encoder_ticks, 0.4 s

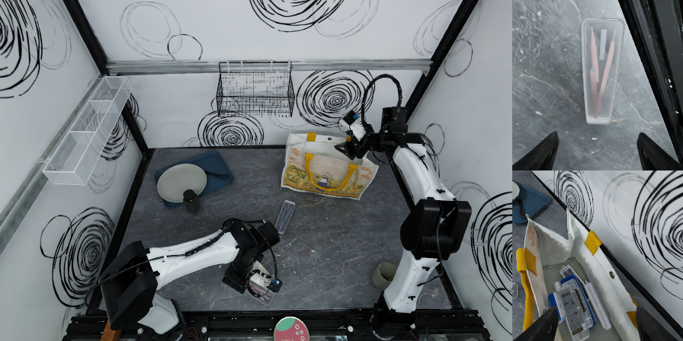R joints -6 111 107 -39 -35 -44, 524 -252 266, 65 52 -55, 72 -66 23, 72. L joints -58 86 59 -63 -1 63, 131 96 86, 0 1 -100, -86 50 1, 76. Camera -129 60 892, 64 -1 -77, -2 -100 0
1984,3312,3260,1606,1645,1544,72,1386,3029,2720,1326,2041,2766,76

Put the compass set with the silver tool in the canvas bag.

2171,3241,3271,1378,1873,1950,73,1386,3029,2720,1326,2042,2766,77
